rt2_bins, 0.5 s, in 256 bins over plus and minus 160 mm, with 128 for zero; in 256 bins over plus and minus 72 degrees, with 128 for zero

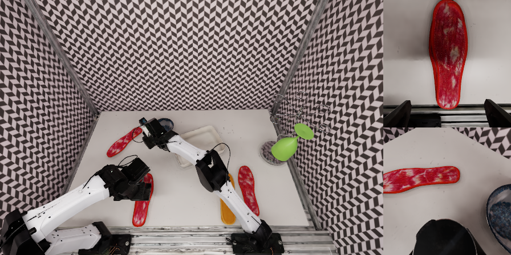R 477 183 85, 53 54 -66, 72 -70 0, 38. L 164 183 111, 17 0 -99, -1 -100 0, 92. Camera -117 -56 896, 63 1 -78, -1 -100 -2

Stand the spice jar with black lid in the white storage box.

0 111 74 156 129 127 122 190 128 128 128 128 128 128 0
